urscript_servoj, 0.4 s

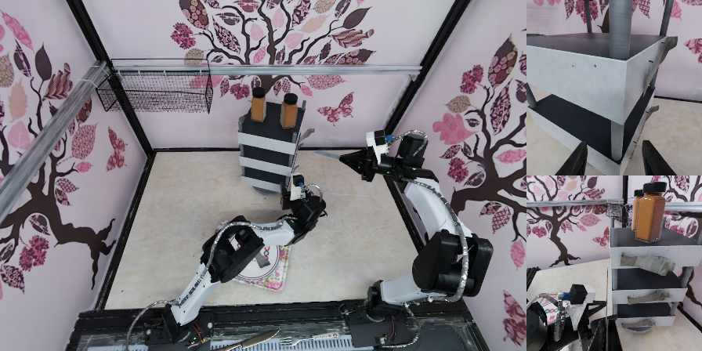R joints -14 86 72 -14 -82 -26, 366 -225 334, 35 94 -7, 94 -35 -2, 2. L joints -60 129 85 28 -67 -15, 410 -77 159, 98 16 -8, 16 -99 0, 50. Camera -112 80 870, 62 -7 -78, -9 -100 2
servoj([-0.2449, 1.4942, 1.2541, -0.2420, -1.4379, -0.4481]) # right
rq_move(250) # right
servoj([-1.0511, 2.2578, 1.4872, 0.4909, -1.1725, -0.2643]) # left
rq_move(119) # left

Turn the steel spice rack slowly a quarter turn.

rq_move(255) # right
servoj([-1.0129, 2.3108, 1.5395, 0.5192, -1.1533, -0.2160]) # left
rq_move(118) # left
